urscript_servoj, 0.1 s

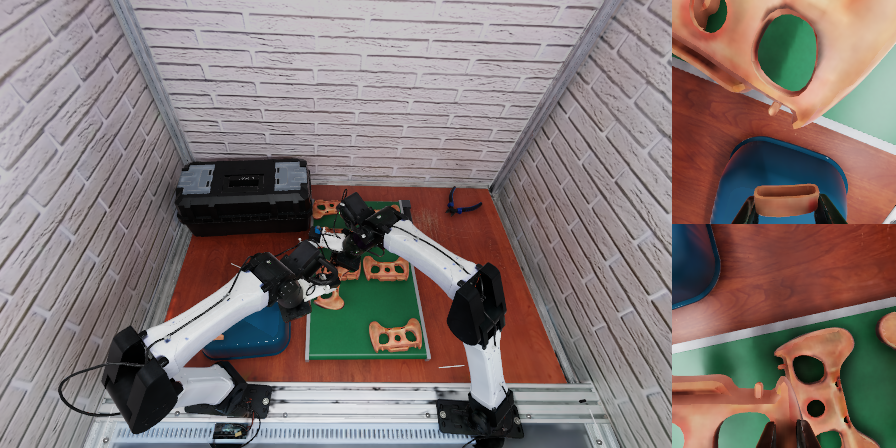R joints 43 123 113 -58 -17 -37, 335 75 141, 5 46 -88, 99 -12 -1, 12. L joints -37 72 61 -65 -4 27, 204 158 146, 22 -9 -97, -89 -43 -16, 29. Camera -110 72 900, 60 1 -80, 6 -100 4
servoj([0.7538, 2.1409, 1.9702, -1.0199, -0.2971, -0.6408]) # right
rq_move(222) # right
servoj([-0.6540, 1.2645, 1.0679, -1.1304, -0.0681, 0.4775]) # left
rq_move(175) # left

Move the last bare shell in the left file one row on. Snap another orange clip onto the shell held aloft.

servoj([0.7441, 2.2056, 2.1043, -1.1578, -0.3889, -0.7979]) # right
rq_move(255) # right
servoj([-0.6840, 1.3183, 1.1091, -1.0783, -0.0435, 0.6981]) # left
rq_move(255) # left
